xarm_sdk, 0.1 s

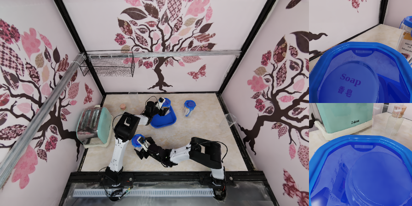R 195 165 83, 55 75 -37, 81 -59 1, 91. L 512 -21 93, 63 -73 -26, -76 -65 1, 68. Camera -124 50 910, 63 2 -77, 0 -100 -2
right.set_servo_cartesian([194.5, 165.0, 83.1, 178.6, -68.5, 55.0])
right.set_gripper_position(843)
left.set_servo_cartesian([512.3, -21.5, 92.7, 178.7, -75.0, -48.0])
left.set_gripper_position(631)

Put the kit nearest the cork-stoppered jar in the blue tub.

right.set_servo_cartesian([194.7, 164.0, 83.2, 179.7, -68.2, 53.9])
right.set_gripper_position(457)
left.set_servo_cartesian([511.4, -21.5, 90.2, 178.7, -74.3, -48.0])
left.set_gripper_position(782)
